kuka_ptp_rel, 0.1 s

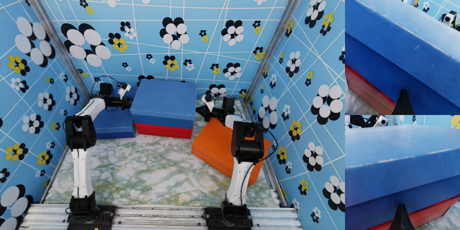R joints -4 121 80 9 -68 -28, 508 -187 161, 39 90 -21, 91 -41 -5, 0. L joints 2 140 119 -31 71 27, 558 165 165, 23 -94 -26, -87 -32 39, 0. Camera -120 -68 873, 64 2 -77, 2 -100 -1

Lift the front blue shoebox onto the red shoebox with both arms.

R: PTP_REL {A1 -0.74, A2 0.03, A3 0.06, A4 -1.25, A5 0.38, A6 -0.75}
L: PTP_REL {A1 0.56, A2 -0.05, A3 -0.32, A4 -0.37, A5 -0.69, A6 0.43}
L: GRIP(0.3)
